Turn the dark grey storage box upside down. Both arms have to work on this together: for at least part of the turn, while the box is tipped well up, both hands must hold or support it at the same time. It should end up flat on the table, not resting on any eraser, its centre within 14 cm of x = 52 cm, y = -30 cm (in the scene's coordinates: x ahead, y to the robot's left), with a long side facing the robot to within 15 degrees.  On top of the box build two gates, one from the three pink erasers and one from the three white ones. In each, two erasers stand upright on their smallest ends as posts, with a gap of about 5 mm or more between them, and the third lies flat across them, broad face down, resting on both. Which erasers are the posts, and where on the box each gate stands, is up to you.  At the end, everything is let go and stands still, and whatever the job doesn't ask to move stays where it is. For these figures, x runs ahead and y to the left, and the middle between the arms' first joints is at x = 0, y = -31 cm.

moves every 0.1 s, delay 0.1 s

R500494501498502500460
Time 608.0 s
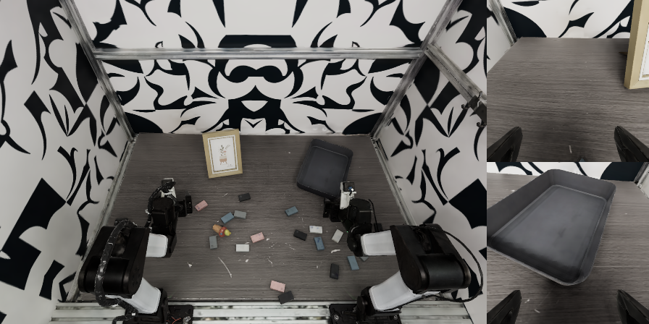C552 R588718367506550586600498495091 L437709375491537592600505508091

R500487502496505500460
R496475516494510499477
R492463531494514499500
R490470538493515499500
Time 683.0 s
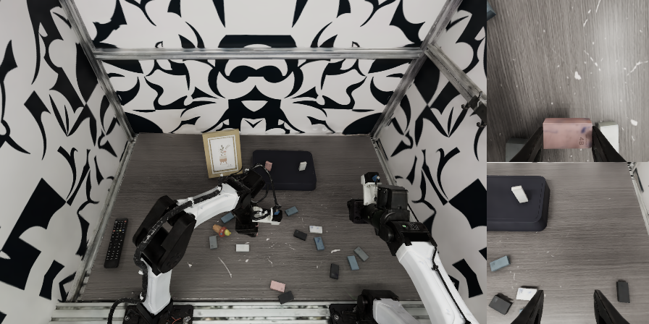C552 R589687346502572570600503494046 L509720342531595493490495401043

L496517496505497500490
L502507504506498498490
L507499509507498498490
L506501508506499498490
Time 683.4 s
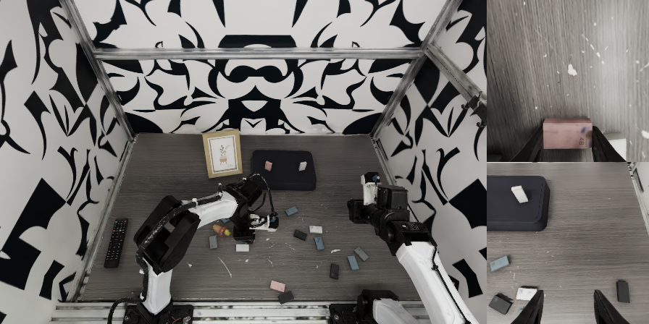C552 R589687346502572570600503494046 L506725339530595492491494401043

L506501508506499499490
L506502507505499499490
L504501506504499500524
L504500505504499500524
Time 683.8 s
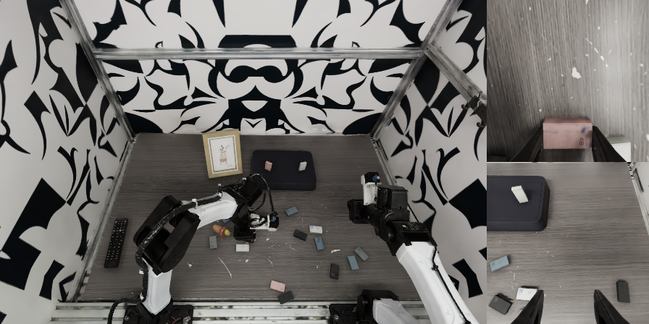C552 R589687346502572570600503494046 L507726339531595493491496400049

L503499505504499501516
L502498504503499501500
L502492504503499501500
L502487504503499501500
L503474505504499501500
L503461505504499501500
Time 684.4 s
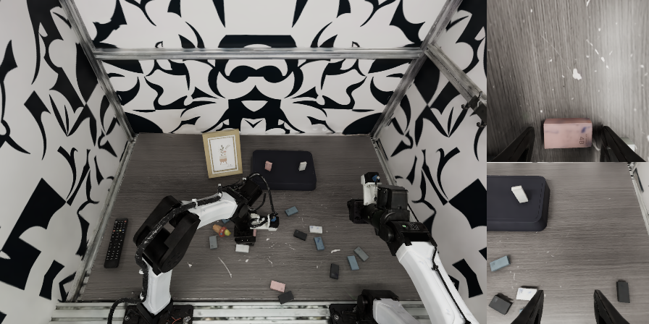C552 R589687346502572570600503494046 L506725339531595493491495400065

L504463506505499500500
L504469506505499499500
L502479504505499499500
L502485504504499500500
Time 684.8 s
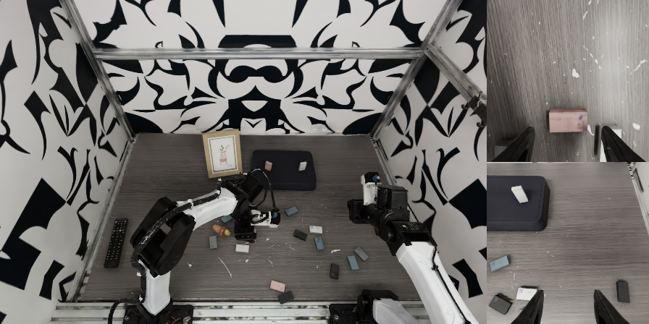C552 R589687346502572570600503494046 L507720340530595493491495400065

L504485506505499499500
L504485506505499499500
L505485506505499498500
L504488506504499498500
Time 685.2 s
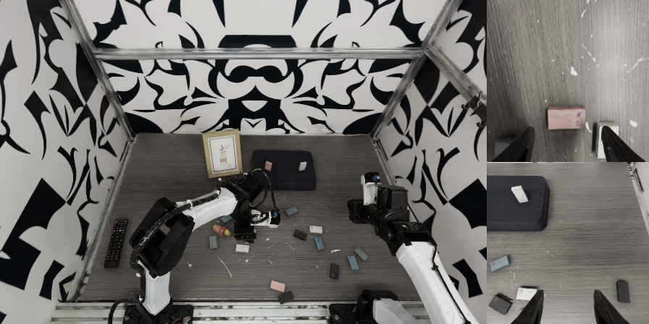C552 R589687346502572570600503494046 L507717340530595495492497400065

L502494504
L501500502
L500502500
hold
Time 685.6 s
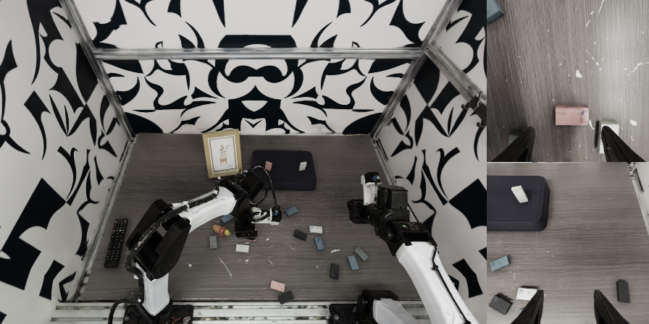C552 R589687346502572570600503494046 L508715341531595497492499400065

hold
L500502500
hold
L500502499
L500502499
L500502499
L500502499
L500502499
L500502499
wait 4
L498499499498495502480
L497496499497491503480
L496493499495484505490
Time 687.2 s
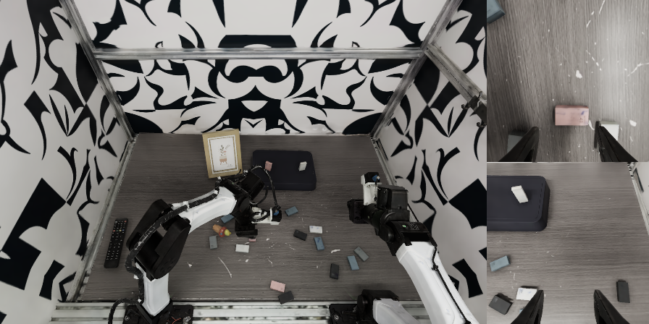C552 R589687346502572570600503494046 L508715340531595497495498400046

L496489500495479507500
L496487501494476508500
L495487500493474509500
L493490500492473509500
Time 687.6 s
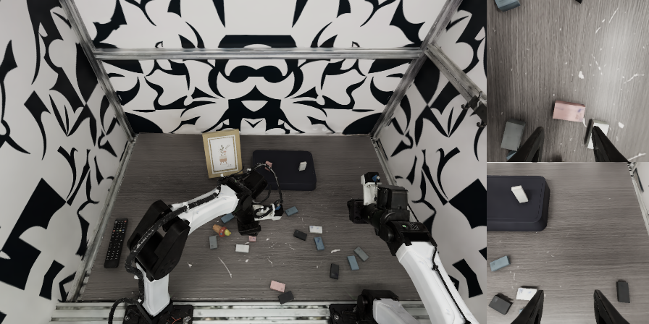C552 R589687346502572570600503494046 L508711341527596498515494401046

L492492499491473510500
L492494498491473511500
L493493497491473511500
L493493497491473511500
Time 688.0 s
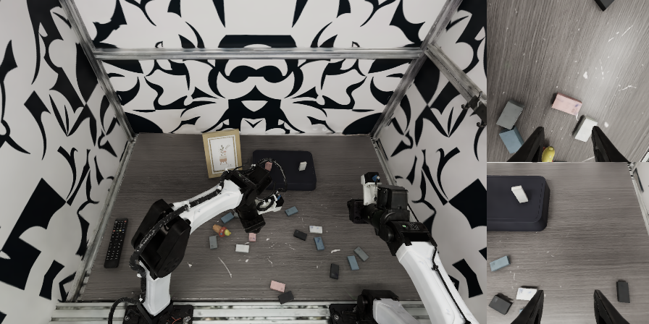C552 R589687346502572570600503494046 L509707341520598497539489409046

L492493498491473511500
L492495499490472512500
L492497498490473512500
L491503497490473512500
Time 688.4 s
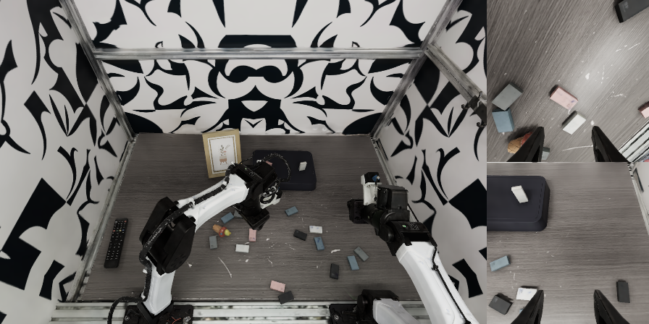C552 R589687346502572570600503494046 L510705342514599494562486423046

L490508495491473512500
L491512496491473512500
L494512498491473512500
L495512500492473511500
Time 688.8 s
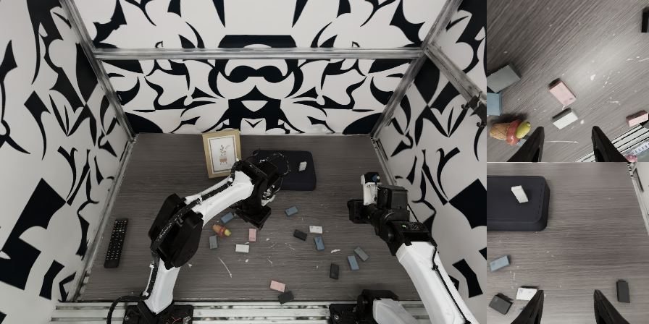C552 R589687346502572570600503494046 L509707342508599488579486440046

L495512499492473511500
L494512497491473511500
L495511498491473511500
L495512497491473511500
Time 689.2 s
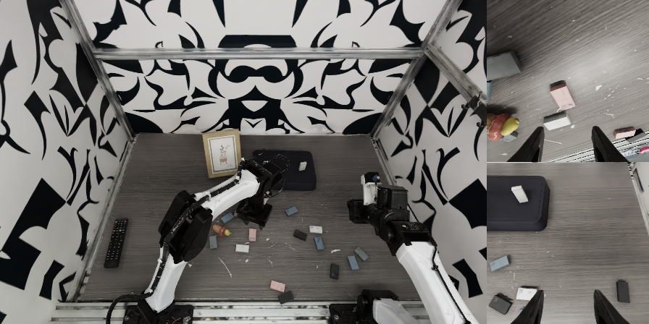C552 R589687346502572570600503494046 L510710342503599483592490462046

L494512497491473511500
L493512497492479509500
L493511498494485507500
L493510499495491505500
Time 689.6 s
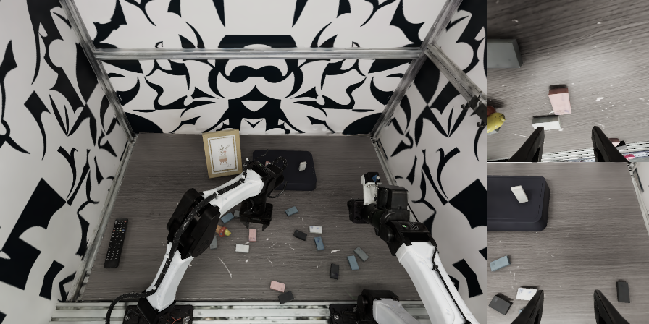C552 R589687346502572570600503494046 L511715342501597477599496484046

L493509500496493504500
L493511502497495504500
L494512502497495504500
L494511503498496504500
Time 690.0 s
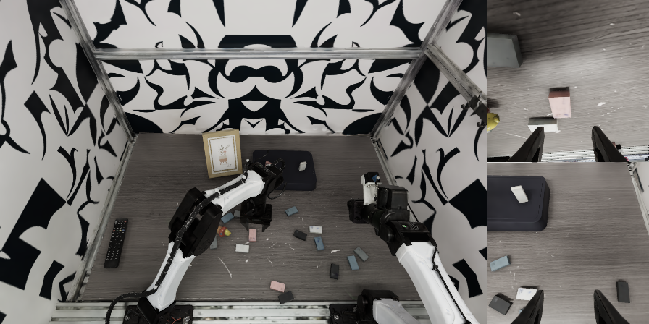C552 R589687346502572570600503494046 L511717342500597475599497488046

L494508502498497503500
L494505503499498502500
L494504502499498502500
L494504502499498502500
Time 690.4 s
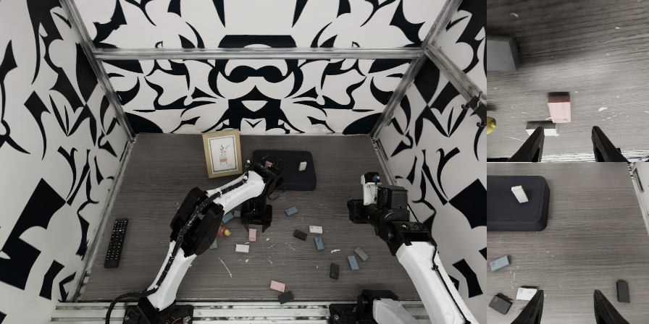C552 R589687346502572570600503494046 L512718342500597475599497489046

L493504501498498503500
L493504501498498503500
L495503500498499503500
L496501498
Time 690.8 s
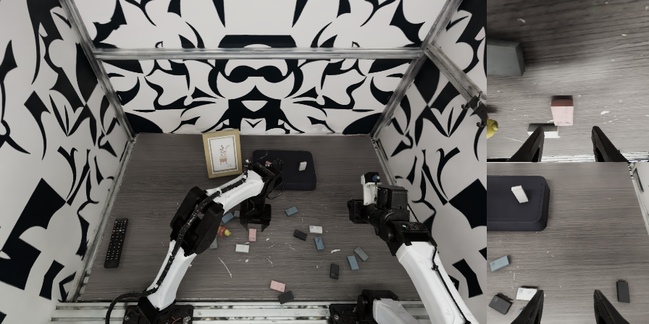C552 R589687346502572570600503494046 L510719343499597474600498492046

L498499498
L499497499
L500498500
hold
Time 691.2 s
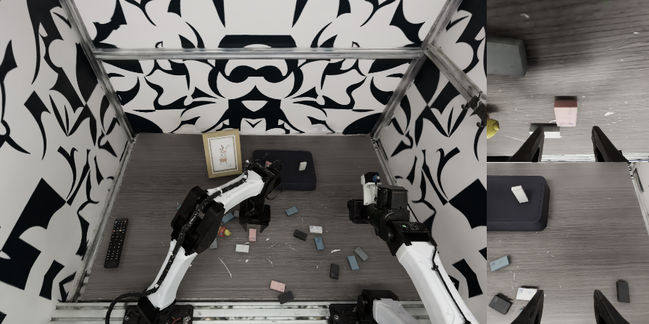C552 R589687346502572570600503494046 L510719343498596473600499492046

hold
hold
hold
R498503499498498498490 L499507501
R496506499497495497490 L498514501
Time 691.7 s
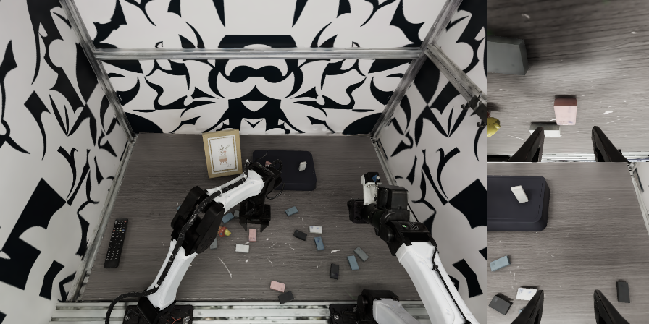C552 R589687346502572570600503494044 L510719343498596473600499492046

R494508498495492495494 L498518501
R491509497494490494500 L497521501
R488509496493487493500 L498521502
R487507496492486492500 L499520502
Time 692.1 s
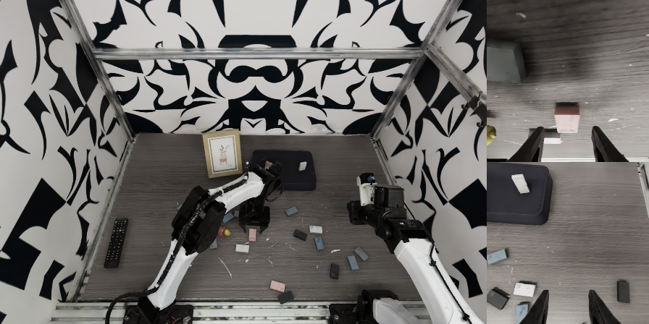C552 R588691345500576565600498501036 L509723342497596472600500492046

R488505496492485492500 L500520503
R488504497493485491500 L500520503
R488505496492485491500 L500520503
R488506496492484491500 L500520502
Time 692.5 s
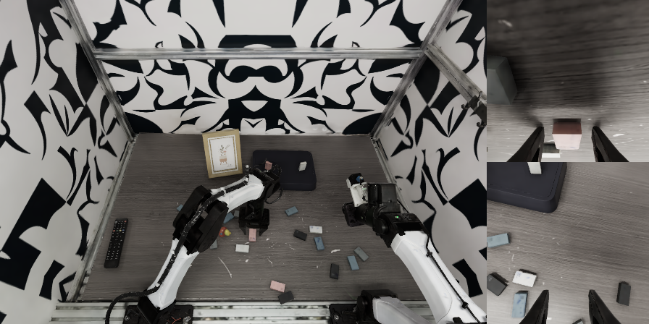C552 R585693344497581559598492516036 L509726342498596472600500492046

R489506496492485491500 L499515502
R490506496492485491500 L499510502
R490507495492485491500 L499507502502500499468
R491507495491485490500 L499504502502500499468
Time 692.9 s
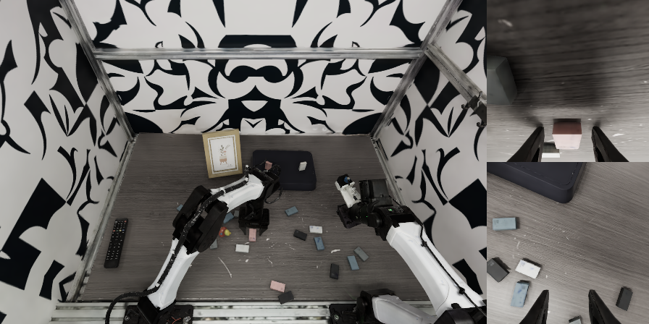C552 R582695344495586551594487531036 L510726343499596472600499492031

R491507495491485490500 L498504502502500500483
R491506495491485490500 L498503501501500500491
R491507495491486490500 L498502501501500500491
R492507494491486490500 L498500501501500500491
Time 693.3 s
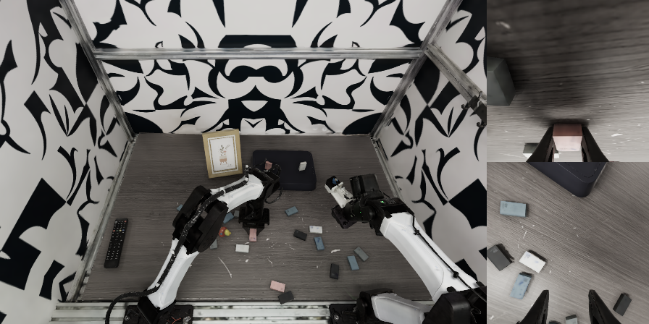C552 R579697344495590544588483544036 L510726343499596472600499492023

R492508494491486490500 L498491503505501499490
R493508493491486490500 L498482504509502498490
R493507493491485490500 L500473509516504496490
R493507493491485490500 L503464516523505493490
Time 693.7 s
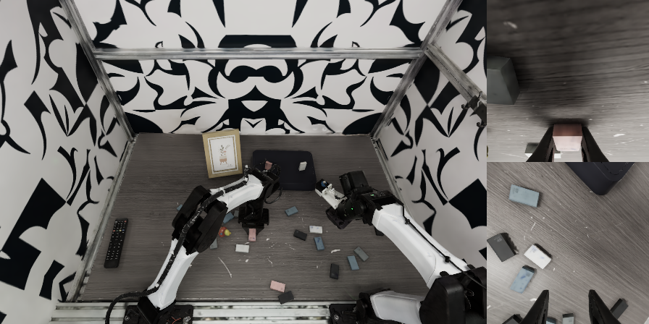C552 R576699344497594535578481559036 L508725343497597475600500492023

R493507493490485490500 L511458528528506490490
R493508493490486490500 L516458536530507489490
R496505493492490492500 L514471530523505491490
R497505492492490492500 L511473528523506492490
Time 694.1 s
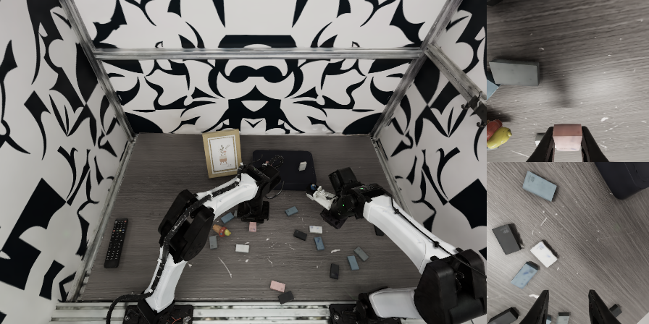C552 R573701344500596527568480570036 L510714350505600498599495487023

R497505492492488492500 L510471526524507492490
R494507493490486491500 L512463529528508491490
R494509492489485490500 L516456533531508489490
R494509492489485489500 L518455536533509488490
